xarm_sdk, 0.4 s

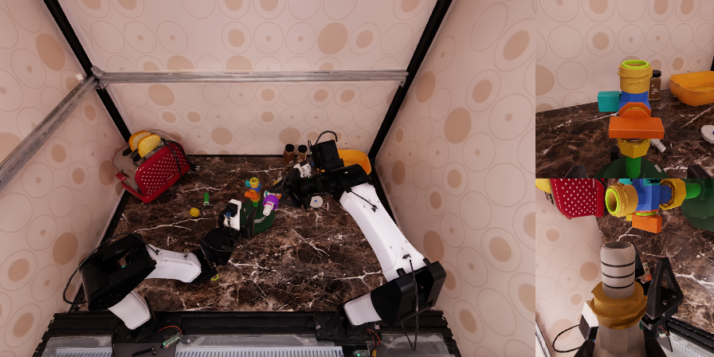R 293 -85 303, 22 78 -59, -27 -53 -80, 31. L 320 16 186, 93 -35 0, -35 -93 1, 62. Camera -131 -52 878, 64 -1 -77, -1 -100 1
right.set_servo_cartesian([292.6, -85.3, 302.8, -126.3, 5.3, -19.4])
right.set_gripper_position(294)
left.set_servo_cartesian([320.4, 16.4, 186.1, 53.7, -89.5, 105.5])
left.set_gripper_position(597)

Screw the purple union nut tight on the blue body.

right.set_servo_cartesian([292.8, -85.4, 302.5, -126.3, 5.3, -19.4])
right.set_gripper_position(197)
left.set_servo_cartesian([322.5, 14.1, 184.5, -117.6, -89.7, -83.4])
left.set_gripper_position(596)
